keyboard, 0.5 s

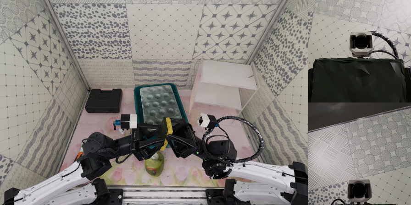R 45 404 231, -74 -66 12, -6 24 97, 68. L 24 431 225, 93 -34 14, 6 -23 -97, 51. Camera 884, 0 77 64, 100 0 0

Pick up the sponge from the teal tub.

R> d1 f1 s1 z18 L> f1 w1 x4
